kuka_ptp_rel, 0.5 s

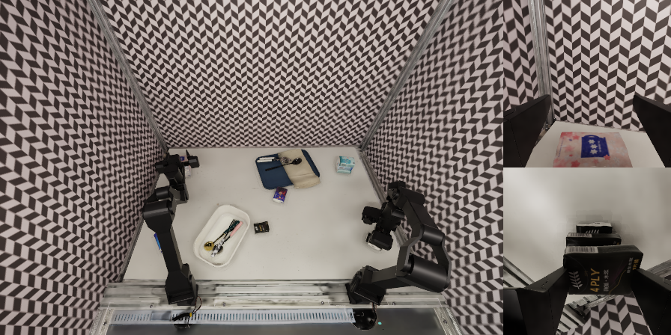R joints -27 84 56 -64 10 -82, 192 -433 81, -10 -14 -99, 82 -57 0, 53. L joints 12 125 62 67 0 0, 563 422 160, 98 21 7, 21 -98 0, 79. Camera -110 67 878, 63 0 -78, -1 -100 -1

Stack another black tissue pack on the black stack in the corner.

R: PTP_REL {A1 -0.62, A2 -0.22, A3 -1.28, A4 1.20, A5 0.00, A6 -0.10}
R: GRIP(51.6)
L: GRIP(78.9)
